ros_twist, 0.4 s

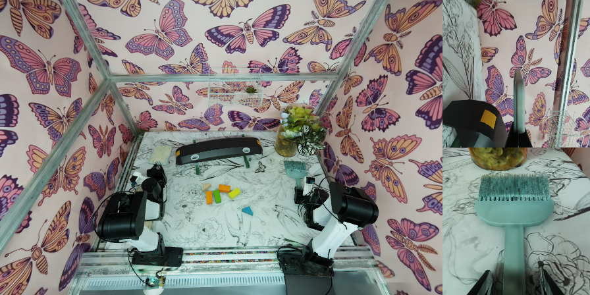R 343 -360 15, 87 -3 -49, -4 -100 0, 50. L 361 369 165, 97 23 -2, 2 0 100, 3. Camera -118 43 898, 63 3 -77, 5 -100 1

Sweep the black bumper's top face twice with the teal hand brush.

right_twist: {linear: {x: 0.001, y: 0.000, z: 0.003}, angular: {x: -0.01, y: -0.01, z: 0.01}}
right_gripper: {position: 0.050}
left_twist: {linear: {x: 0.000, y: 0.000, z: 0.000}, angular: {x: 0.00, y: 0.00, z: 0.00}}
left_gripper: {position: 0.000}
